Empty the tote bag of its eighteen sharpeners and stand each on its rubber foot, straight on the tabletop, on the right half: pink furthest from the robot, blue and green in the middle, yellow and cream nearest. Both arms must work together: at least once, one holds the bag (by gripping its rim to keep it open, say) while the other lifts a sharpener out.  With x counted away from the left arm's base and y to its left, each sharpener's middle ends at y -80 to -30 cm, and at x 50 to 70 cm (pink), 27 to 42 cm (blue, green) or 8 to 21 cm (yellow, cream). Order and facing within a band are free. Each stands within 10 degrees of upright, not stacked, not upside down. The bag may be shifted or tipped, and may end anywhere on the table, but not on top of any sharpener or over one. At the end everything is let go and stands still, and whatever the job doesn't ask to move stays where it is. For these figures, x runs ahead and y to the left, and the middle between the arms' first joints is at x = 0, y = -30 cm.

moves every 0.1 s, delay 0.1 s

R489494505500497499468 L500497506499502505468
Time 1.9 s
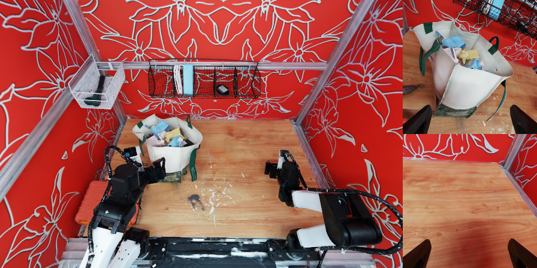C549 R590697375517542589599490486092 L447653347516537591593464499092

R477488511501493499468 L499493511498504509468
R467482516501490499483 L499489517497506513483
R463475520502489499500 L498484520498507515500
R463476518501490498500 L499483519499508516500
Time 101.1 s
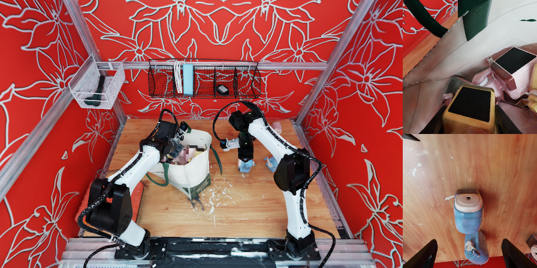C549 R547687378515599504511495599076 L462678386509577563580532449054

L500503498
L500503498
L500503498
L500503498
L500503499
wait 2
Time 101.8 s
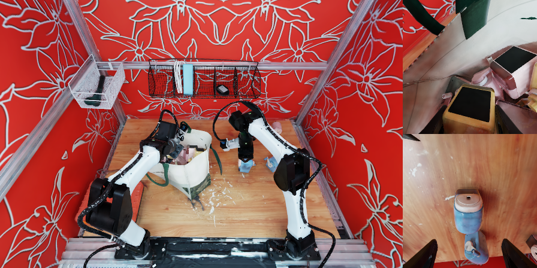C549 R547687378515599504511495599076 L462678386509577563580532449054

hold
R510492503503504501500 L505492498499500497490
R520485506506507501500 L510483496500500495490
R534472509511512501500 L516470492500499491490
R546456513517516502500 L520456490501499487490
R552442512522519502500 L524445486501499484490
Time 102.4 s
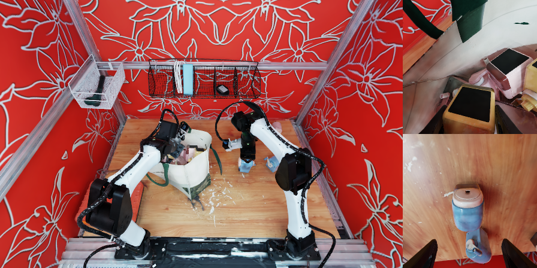C549 R552687379516599503516494599076 L464675385511577563581529450054

R552438508524520502500 L528444480500499481490
R548441501523519501500 L527444477498498480490
R546446496522519501500 L524445475496496479490
R542447490523519500500 L524444475494495477490
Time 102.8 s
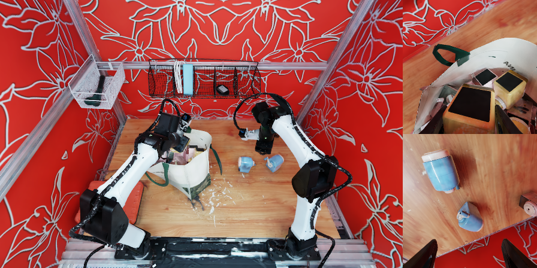C549 R568671380518597519534476591076 L473658381524571566586516451054

R540446486524519500500 L524443474493494475490
R533445479525518500500 L525448477491493474490
R529445475526518501500 L524453480490492473490
R521451471526516501500 L524466487488492475490
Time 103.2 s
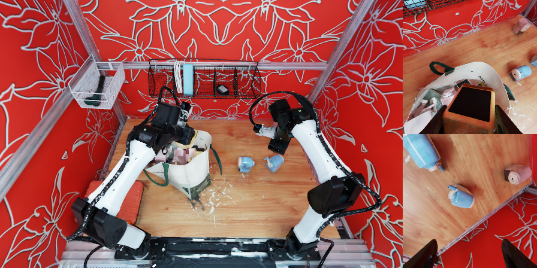C549 R579658373523592532548460579076 L481639375537565566590494456054

R515457469525514502500 L524478494486492478490
R509464474523512502500 L522490500486493483490
R501470473523509503500 L524499505484494485490
R494474471523507504500 L525503506484494485490
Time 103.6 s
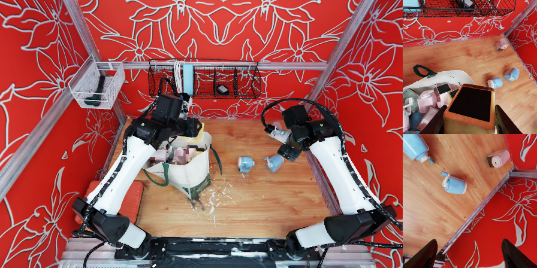C549 R584648361528585546556447564076 L488630373546562564589471464054

R492477469523505504500 L526502507485495485490
R488479470524503506500 L529505506485495486490
R485484471524502507500 L531507507484495486490
R483489473522500508500 L532509507484496487490
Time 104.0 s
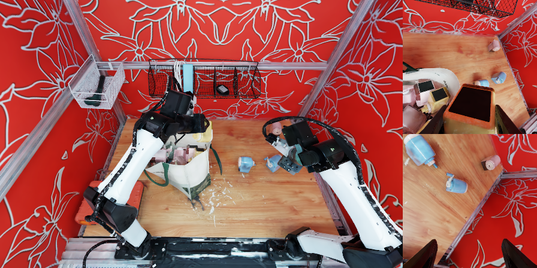C549 R579646349525577559556439556076 L496631376551563558586456474054

R480493477522499509500 L535514506482496488490
R478497479522497510500 L537518504480497488490
R480497484521498510500 L534517501482498490490
R479497488521498511500 L535521497481498491490
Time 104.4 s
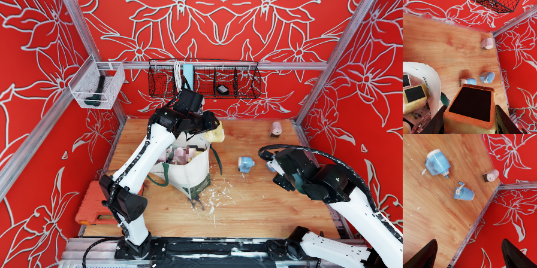C549 R571649338516569571552433554076 L507635378556566550581443485054

R477496492522498512500 L536522494480498491490
R477497494520498511500 L534520494481499492490
R477495496520498512500 L535522491480499493490
R476492497522499514500 L535524488478499494490
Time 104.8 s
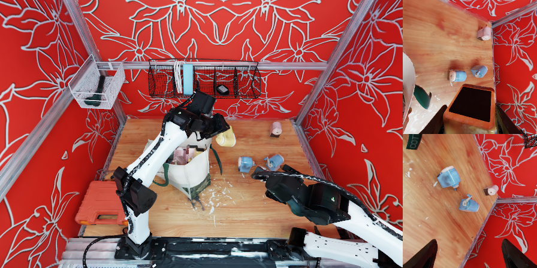C549 R562654332505560580547428551076 L517641377561569540576435496054

R476491497521499514500 L533523486479500495490
R479488498520501514500 L533524482478500495490
R483484501518503515500 L532526478478500496490
R486485501517503514500 L531524478478500497490
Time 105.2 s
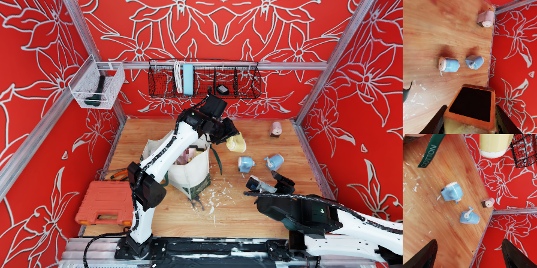C549 R554656329496548588546423544076 L528648373564572527573432508054

R492484502513504513500 L530523476478501498490
R497485503509504512500 L527521476479501499490
R500485504507505511500 L522521476480501500490
R501487504506504510500 L518519478482500500490
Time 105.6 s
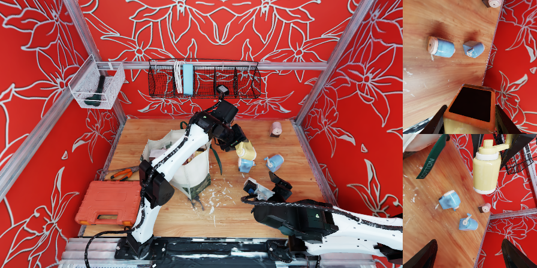C549 R551655329494540592549422538076 L538654366566574514571433519054

R501488503505503509500 L512514484487500500490
R500489503504503508500 L509512487488500500490
R500491502503502506500 L508512488489501501490
R500493502502502504500 L508513489489501501490
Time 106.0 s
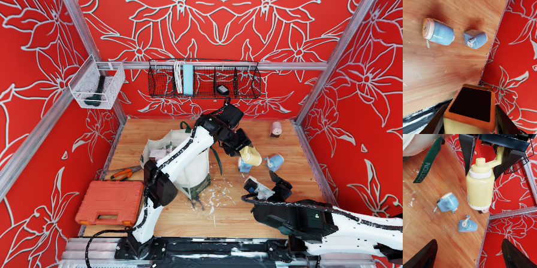C549 R551654329494537593553422534076 L541656362566574507571434526054

R501495501502501503500 L508514488490501502490
R500496501 L507513488490501502490
R500498500 L507511488491501501490
L507511489491502501490
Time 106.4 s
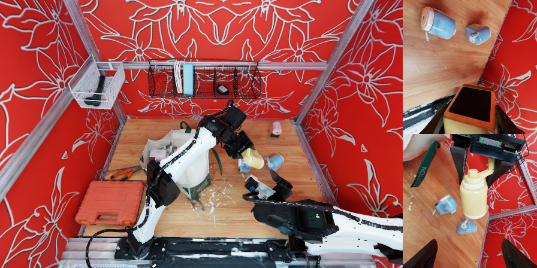C549 R551653330494535594556424532076 L544658359566575503571436530054

L506511491491502501490
L504510493492501501490
L502510494493501502490
L500508494495501501490
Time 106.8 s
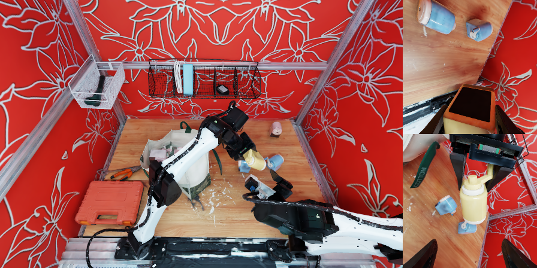C549 R551652330494535594556424532076 L545659358566575501571437531054

L501507494495501501490
L501508495495501501490
L500507496496501501490
L500507497497501502490
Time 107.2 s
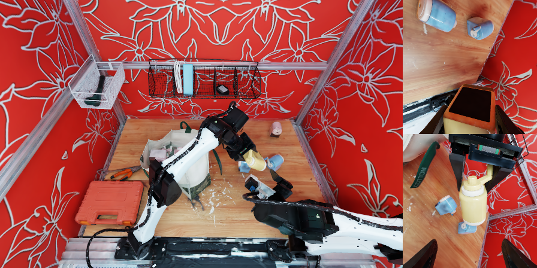C549 R551652330494535594556424532076 L545659357566575499571438533054

L500505498
L500502499
hold
L500496500
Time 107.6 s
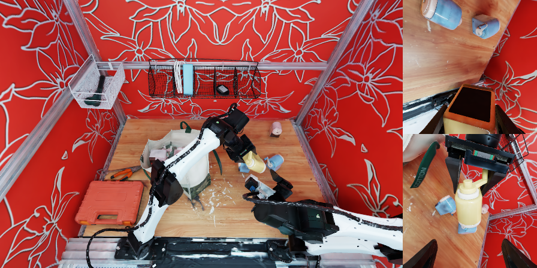C549 R551652330494535594556424532076 L545662356565576496573440534054

L500496501
L500497501
L500498501
hold
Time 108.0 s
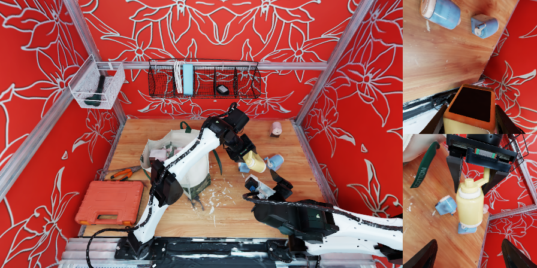C549 R551652330494535594556424532076 L545661356565576496572440534054

hold
hold
R498501508501497500500
R496502515502495500500
R492504525504492501500
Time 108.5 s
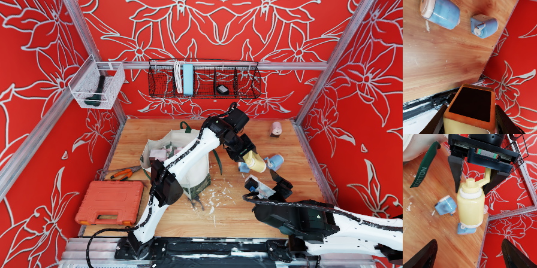C549 R551653330494534594555423532076 L545661356565576497572440534054

R484503532505489501500
R477501534504488502500
R473499535504488503500
R472497532504489504500
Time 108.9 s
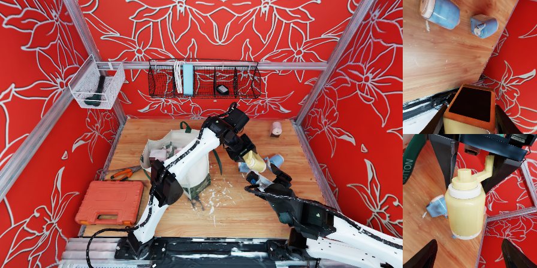C549 R554657340494532594553421530076 L545661356565576497572440534054

R474499529503490504500
R477497523503491505500
R481496518503493505500
R485495511503494505500
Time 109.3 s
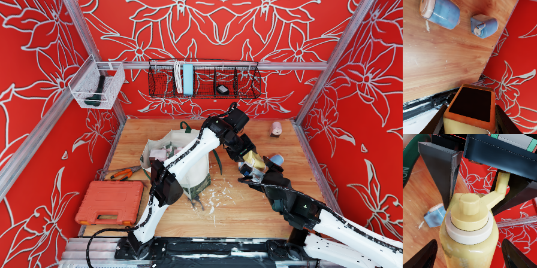C549 R550659348490533594551420533076 L545661356565576497572440534054

R489494506503495505500
R491494503502496505460
R493496503501497504460
R494497502501498504460
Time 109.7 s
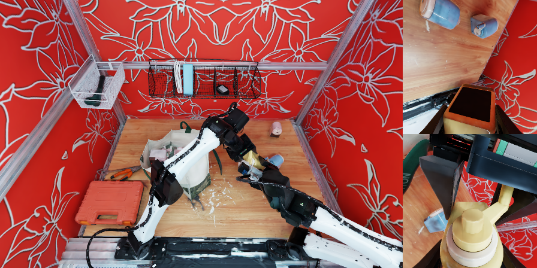C549 R548659350488532594551421533052 L545661356565576497572440534054

R495497503501498504460
R495497502501498504460
R495497502501498504460
R495497501501498503490 L501500499500501499520
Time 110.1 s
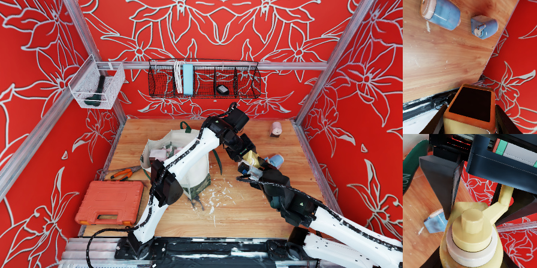C549 R548659350487532594551421534048 L545661357565576497572440534054

R496497501501499503490 L501500499500501499520
R496497500501499503490 L501500498500501499518
R500497500
R502497500 L499501499
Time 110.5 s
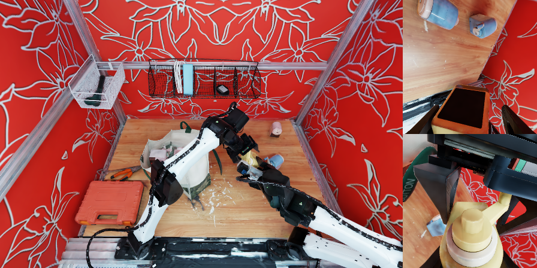C549 R546659350484532593551422535048 L546661357566575496572439534072

R502495500 L498499499
R502495501 L492491499
R502495501 L486484500
R502495501 L475474501
R502495500 L468463500
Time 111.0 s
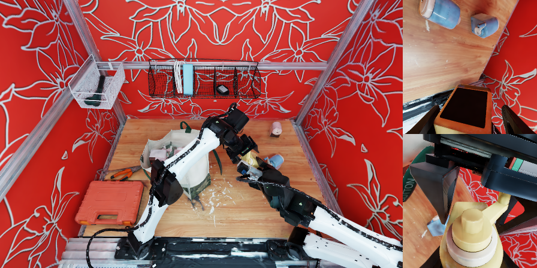C549 R546659350484531594552422535048 L545661356565576495573440533072

R502497500 L472467501
R506504499496502500490 L467472504504503499500
R509511498492503501490 L463478505507506499500
R509513496491502500490 L464480506507507499500
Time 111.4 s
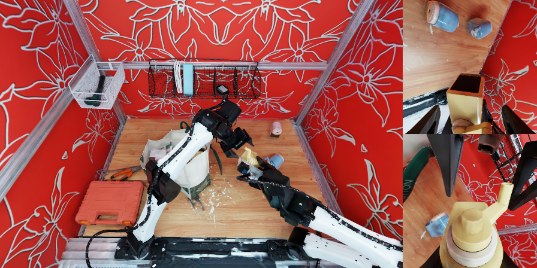C549 R547659351485531594553423534048 L538653359566575497572437531072

R511518494487503501490 L460480509510508498500
R513523491483503501490 L459482509513511498500
R513524490482503502490 L461484507513511498500
R514527487480503501490 L459486508514513498500
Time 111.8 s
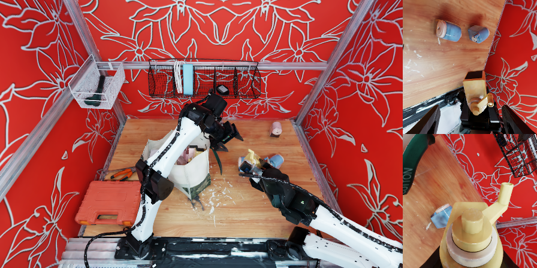C549 R550663350489540591557427539048 L526648364568574500572433519072

R514530484478502501490 L458489508515514498500
R513528484479502501490 L462493506513513498500
R514529481478502501490 L460497505514514499500
R514529478476503501490 L460498505515516499500
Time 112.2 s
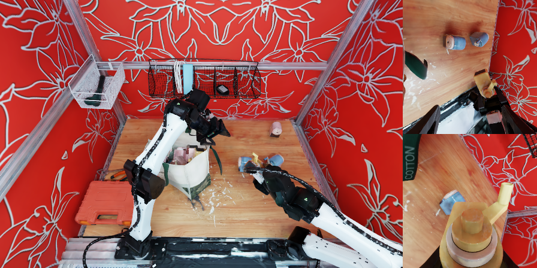C549 R555669347492554584561436547048 L514646368569572503572431502072

R512526479479502501490 L466498502513515499500
R513526477477503501490 L465503503514516499500
R514529474474503500490 L464508501515518499500
R511524477478502500490 L472506499512515499500
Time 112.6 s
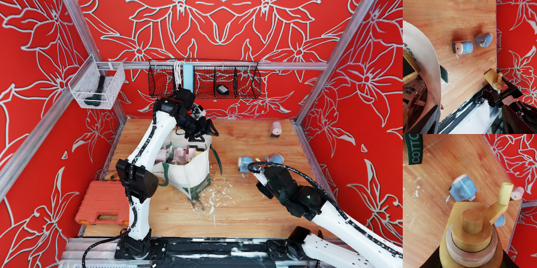C549 R559674343494567574565446554048 L503648372570572503571432484072

R511526474476502500490 L471508501514516499500
R512528471473502500490 L472511500516519499500
R515529469470504500490 L470517500518521499500
R514529466468504500490 L469519502519522499500
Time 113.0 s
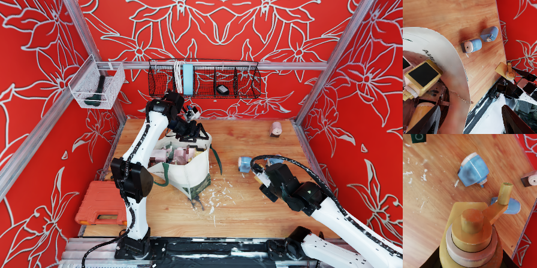C549 R563680339497579561568457559048 L493654373570572502568435465072

R513529463468504501490 L473520501521522499500
R512528462467505501490 L477519501522523498500
R512526462467506501490 L480519500522522498500
R511524462467506501490 L482516501523522498500
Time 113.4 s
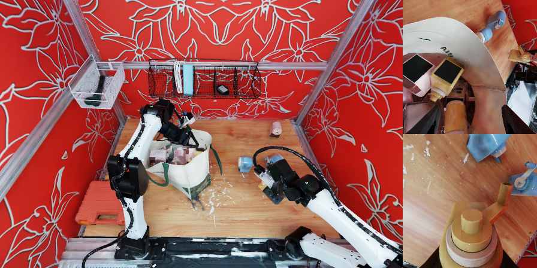C549 R567687334500592540573473562048 L484664374569572499559443443072

R511523462467506502490 L484515500522520498500
R510522461467507502490 L486513499521519498500
R507523464471505502490 L488509499519516498500
R504524467476503502490 L490506499517514498500
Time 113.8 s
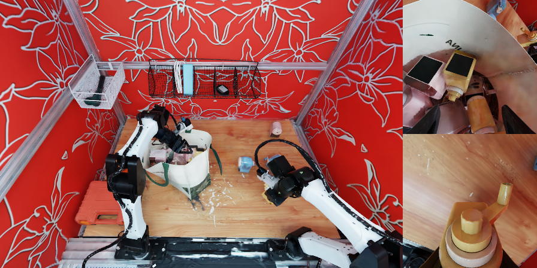C549 R571693329502598517579488560048 L479673374569573498546455424072

R502524471482501502490 L494500500512510497500
R502527472485500501490 L497495500508506497500
R501521475486499501490 L498492499504503497500
R500514478488499501490 L499492498502501497500
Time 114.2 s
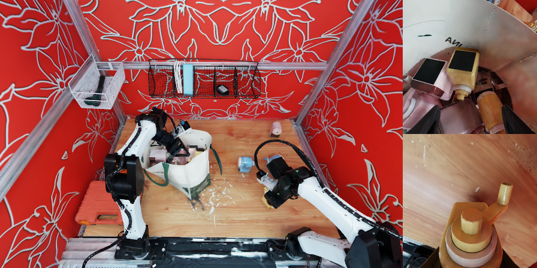C549 R572699327501600509581493558048 L477675374569573500538464415072

R500509480489499501490 L499493497
R501508478489499501490 L499493497
R502512476488499500490 L499493497
R502515475487499500490 L500495498
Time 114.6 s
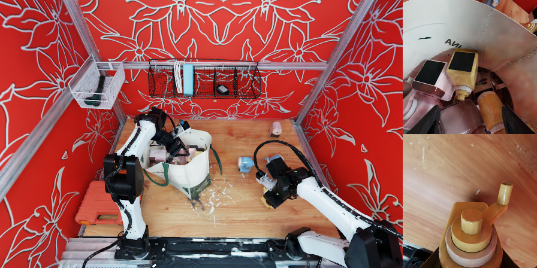C549 R571700327501600510581494558048 L476674374570572501537465414072

R502518478489499500490 L500498498
R502518482491499500490 L500500498
R501515484492499500490
R501512485492499500490
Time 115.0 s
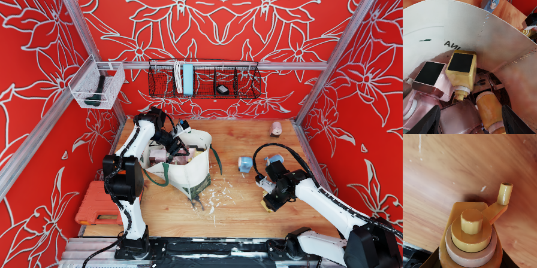C549 R571704325501600506581496559048 L477673374571571501536464414072

R501508486492499500520
R501507484492499500520
R502506483491499500518
R502506482491499500500
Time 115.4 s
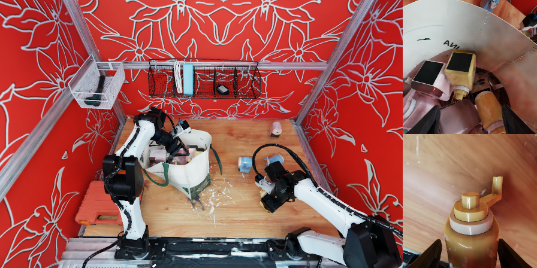C549 R571705326500600507581495558066 L477673374571571500536464414072

R503506481491499500500
R503506481490499500500
R503500482491499499500
R503493485493499499500
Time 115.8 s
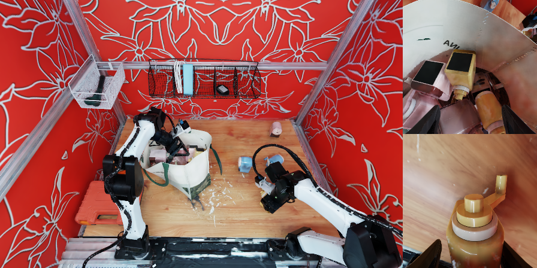C549 R571706325500600504581498558066 L476673374571571500536464414072

R502480490496499499500
R500468495
R499461498
R500463497
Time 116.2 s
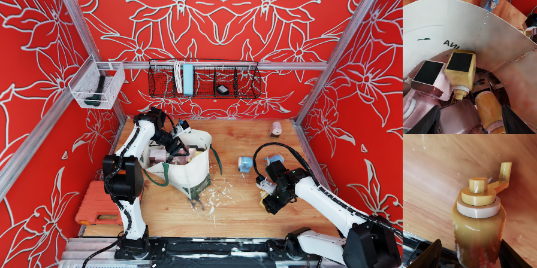C549 R572702323501600501581499558066 L476673374571571500536464414072

R502470493
R502476492497500500500
R501482493
R501484494
